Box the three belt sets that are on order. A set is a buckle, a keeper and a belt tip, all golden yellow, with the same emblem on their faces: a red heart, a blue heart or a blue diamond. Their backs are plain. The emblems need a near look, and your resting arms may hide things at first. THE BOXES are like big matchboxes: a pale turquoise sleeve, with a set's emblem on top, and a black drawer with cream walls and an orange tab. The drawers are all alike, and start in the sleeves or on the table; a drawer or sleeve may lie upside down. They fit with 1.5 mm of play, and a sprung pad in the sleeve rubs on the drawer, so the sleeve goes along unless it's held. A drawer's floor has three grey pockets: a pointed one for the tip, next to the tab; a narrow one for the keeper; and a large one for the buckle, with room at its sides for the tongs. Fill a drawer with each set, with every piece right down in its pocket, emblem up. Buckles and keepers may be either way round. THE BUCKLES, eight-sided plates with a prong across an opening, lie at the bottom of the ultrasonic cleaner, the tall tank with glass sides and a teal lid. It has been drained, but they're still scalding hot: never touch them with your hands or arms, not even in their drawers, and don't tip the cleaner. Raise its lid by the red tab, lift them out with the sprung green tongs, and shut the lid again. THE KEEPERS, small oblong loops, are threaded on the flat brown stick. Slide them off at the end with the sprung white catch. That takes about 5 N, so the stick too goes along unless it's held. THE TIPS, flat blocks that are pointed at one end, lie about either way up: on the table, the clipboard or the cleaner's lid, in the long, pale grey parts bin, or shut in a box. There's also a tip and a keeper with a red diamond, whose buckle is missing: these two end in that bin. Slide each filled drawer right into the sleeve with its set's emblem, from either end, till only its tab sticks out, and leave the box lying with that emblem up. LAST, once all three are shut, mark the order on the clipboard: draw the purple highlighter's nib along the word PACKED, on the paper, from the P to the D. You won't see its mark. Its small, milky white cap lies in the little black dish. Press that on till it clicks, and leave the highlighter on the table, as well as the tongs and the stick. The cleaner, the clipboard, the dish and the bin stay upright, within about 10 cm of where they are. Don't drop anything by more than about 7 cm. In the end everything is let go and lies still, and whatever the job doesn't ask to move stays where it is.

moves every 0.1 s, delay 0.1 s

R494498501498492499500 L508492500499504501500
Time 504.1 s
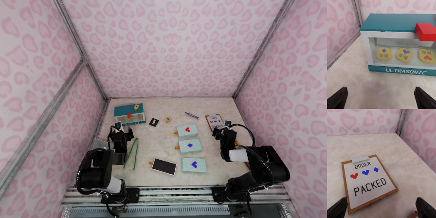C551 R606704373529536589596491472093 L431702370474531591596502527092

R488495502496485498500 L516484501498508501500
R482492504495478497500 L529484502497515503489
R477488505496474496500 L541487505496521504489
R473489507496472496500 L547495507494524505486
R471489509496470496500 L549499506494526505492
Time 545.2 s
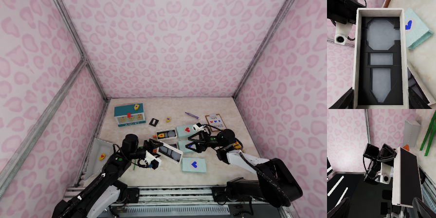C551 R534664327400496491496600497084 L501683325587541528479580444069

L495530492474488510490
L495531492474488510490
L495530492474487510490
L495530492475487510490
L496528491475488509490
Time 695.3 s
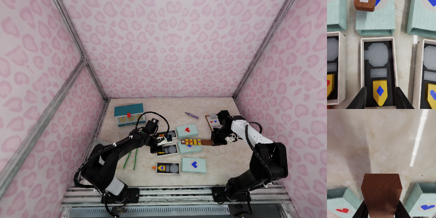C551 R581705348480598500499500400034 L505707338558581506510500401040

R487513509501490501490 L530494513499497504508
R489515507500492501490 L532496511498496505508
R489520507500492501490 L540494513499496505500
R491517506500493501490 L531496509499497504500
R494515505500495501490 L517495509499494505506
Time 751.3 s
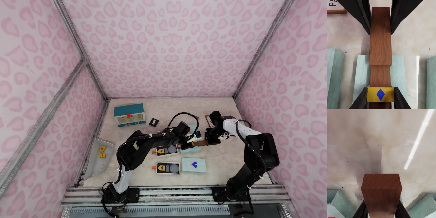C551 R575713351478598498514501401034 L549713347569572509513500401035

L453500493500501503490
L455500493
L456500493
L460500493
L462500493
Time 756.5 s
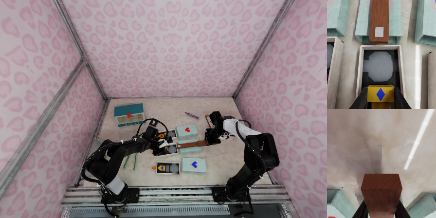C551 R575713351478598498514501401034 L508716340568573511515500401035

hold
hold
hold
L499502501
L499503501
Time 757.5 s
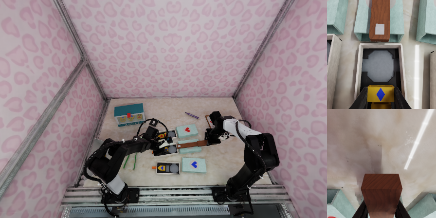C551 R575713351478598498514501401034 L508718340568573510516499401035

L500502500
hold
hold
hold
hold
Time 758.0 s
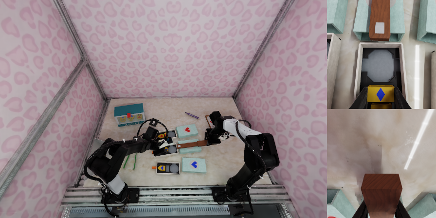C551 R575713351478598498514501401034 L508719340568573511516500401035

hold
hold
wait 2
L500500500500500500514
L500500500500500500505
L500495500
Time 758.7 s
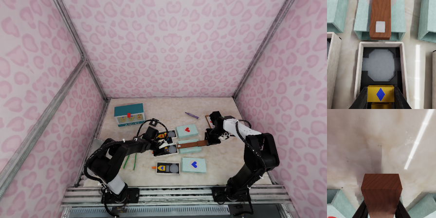C551 R575713351478598498514501401034 L508719340567573511516500401039

L499489500
L499475500
L500460500
L502457502
R506488499 L498460503501494499500
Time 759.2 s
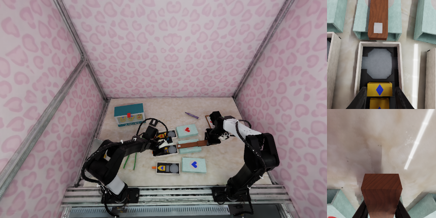C551 R575713351478598498514501401034 L508715339567574510516499401040

R513476499500501499490 L492471499498487500500
R521467493500507500490 L488479499496482501500
R528461488501512500490 L486483501497479501500
R526465483501512500490 L487490500496481502500
R527473478499516500490 L485494500496480502500
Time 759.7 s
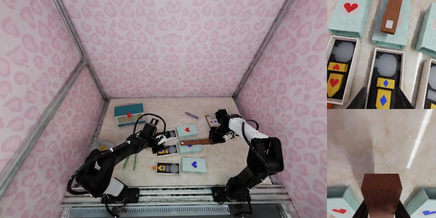C551 R582705350479598501505502400034 L505705341565573521532499405040

R530481475498519500490 L484494501496477502500
R522489478497515500490 L487494501497482501500
R524496475496517501490 L487494502498481501500
R526501474497519501490 L486495504498478501500
R532505470497523501490 L483497503498475501500
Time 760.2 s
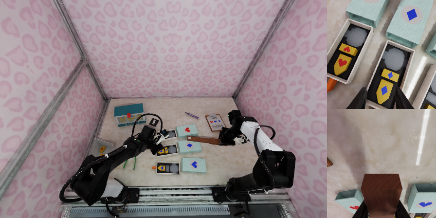C551 R593699344480598506484503401034 L500705341556576532554496416040

R535504471498525501490 L482495505498473501500
R534505473499524501490 L481495506498472501500
R534508474499524501490 L480495506498471501500
R533512475499523501490 L479497505498471501500
R533514477500523501490 L478497504498472501500
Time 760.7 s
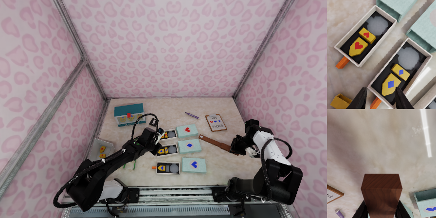C551 R608702333482598511451501413034 L495706342542579544577495436040

R522510485501516500490 L483497503499479501500
R520515488502514500490 L483497503499480501500
R521521489502514500490 L484497502499480502500
R522524487501514500490 L484496502499481502500
R521529490502513500490 L483496502499479502500
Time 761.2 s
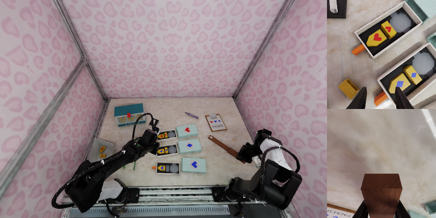C551 R619708325485598514431500428034 L490707343529581551591494458040

R518533494502510500490 L482495504499477502500
R513528497502507500490 L486494505500481501500
R508521501502504500490 L485493506500479502500
R505515505503501499490 L484493508499477502500
R502511504 L482493508499474502500
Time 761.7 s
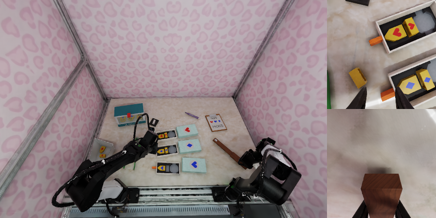C551 R625718322488598516422500437034 L484709343515584552598495481040

R499508502 L480494507499472503500
R499504501 L477495506499471503500
R498503501 L477495506499471503500
R497504500 L480494505500478503500
R497504499 L484496504500483503500
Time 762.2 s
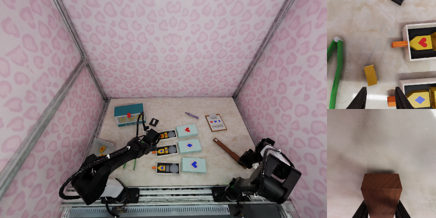C551 R626720323489598517422502437034 L479710344497586551599496512040

R497503499 L487498503501487503500
R497502499 L489500504501489503500
R498501500 L490500504501491503500
R498501500 L490500504501491503500
L490500505501491503500
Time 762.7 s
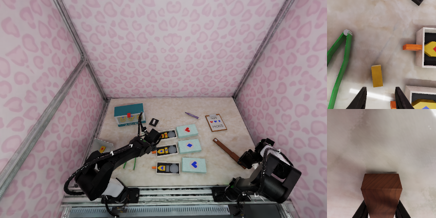C551 R625720323488598517422502437034 L477712344490587548597497524040

L491499505501493503500
L492497505502494503500
L493493505503496503500
L493492505503497503500
L493493505503497503500
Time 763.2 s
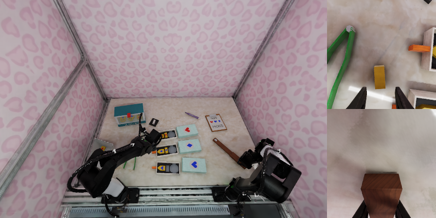C551 R625721323487598517422501437034 L476714344488587547596498529040

L494493505502497503500
L495493505502498503500
L496494504
L497497501
L497500498
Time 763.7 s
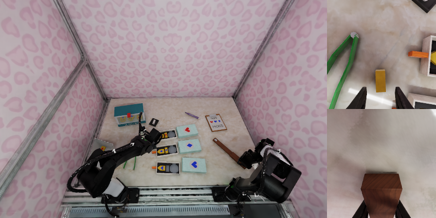C551 R625721323487598517422501437034 L475712346485586549595499531040

L499500498
hold
hold
hold
hold
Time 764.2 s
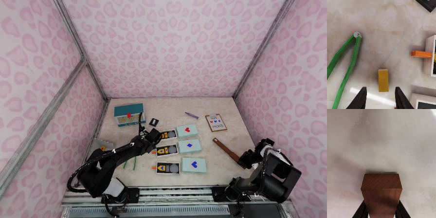C551 R625721323487598517422501437034 L474712345483586548595501531040

R500500499500500500516 L501508502500499499500
R500500499500500500516 L502515503
R500500499500500500515 L502522505500497499500
L501525505500496499500
R502498501 L499524503500497499500
R502498501 L498521501
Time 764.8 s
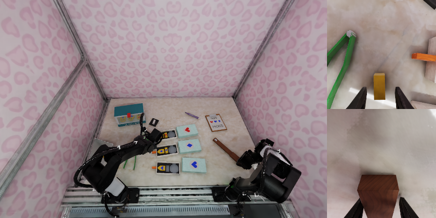C551 R624721322487598517422500437048 L475717347483586547594501533040

R502488501 L498515500
R501480500 L498510499
R502474501 L497508498
R504477503 L496508496
R503479502 L496508495
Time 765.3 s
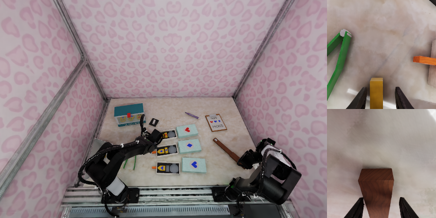C551 R624717322486598516422500438048 L476720348483586548594500534040

R502482501 L496508495
R502481502 L497506496
R504481503 L499504499
R503482502
R503483502
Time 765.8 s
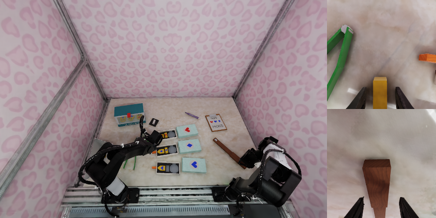C551 R624713321486598516422499438048 L475721347483586548594500534040

R503483503502499498500
R504484503502499498500
R504487503502499498500
R503490503502498498500
R503491504502498497500
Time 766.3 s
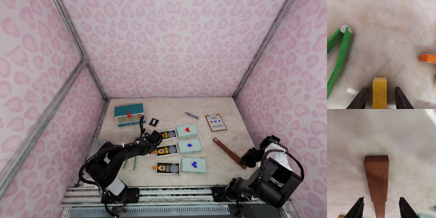C551 R624710321485598515421498438048 L475722347483586548594500534040

R504491504502498497500
R504492504502499497500
R503496502
hold
hold
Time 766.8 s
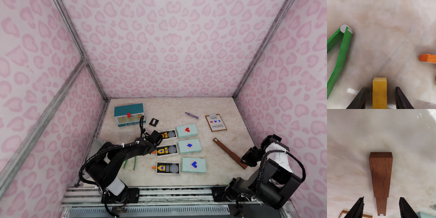C551 R625708322487598517422501438048 L475722347482586548594500534040

hold
R498496514504494497500 L500500499500500500460
R495491529508487494500 L500500499500500500460
R496491528508488494500 L500500500500500500483
R498489534511487492500 L500499500500500500484
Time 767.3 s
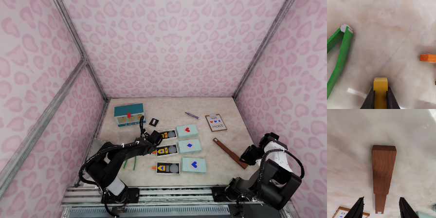C551 R623707326488597519427504432048 L475722347482586548594500534016

R498489538513486491500 L500499500500500500484
R495486546515482490500
R495483551517481489500
R492482551519481490500 L500486499
R488483551519481490500 L500472499
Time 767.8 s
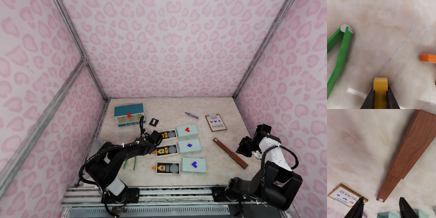C551 R620703338492595529444520420048 L475722347482586548594500534016

R483484549519481491500 L501460499499498495490
R479483549520481492500 L504451503499497488490
R486485538516487494500 L504462503499497488490
R483484537517487495500 L505472498496497485490
R478484538518486495500 L508478495493498483490
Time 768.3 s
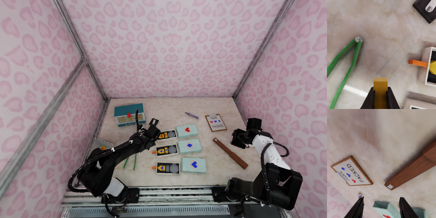C551 R612699351492590543466538414048 L474710348486587547592494539016

R479485534516487495500 L510480497494498483490
R476484535517487495500 L513474500496498480490
R474484535518486495500 L515472500496498478490
R478486531516488496500 L513474500497498481490
R477486533517487495500 L514472501497498479490
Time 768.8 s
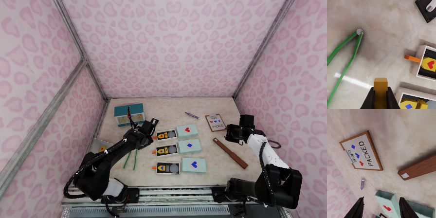C551 R602694361488583554483552416048 L474706347499592539587482546016

R474486535518486495500 L515471499496498477490
R476489531516487496500 L514473500497498480490
R474489532516486496500 L515469500497498478490
R471487534517485495500 L517468500497498477490
R473488530516487496500 L515470500498499479490
